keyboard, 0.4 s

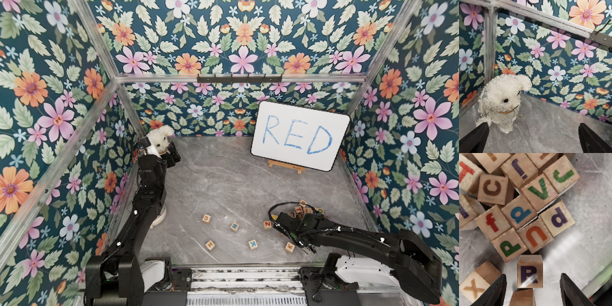R 288 855 261, 26 93 26, 72 0 -69, 54. L -271 607 526, -15 13 98, 94 -28 18, 93. Camera 907, 0 77 64, 100 0 0

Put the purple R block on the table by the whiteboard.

R> f11
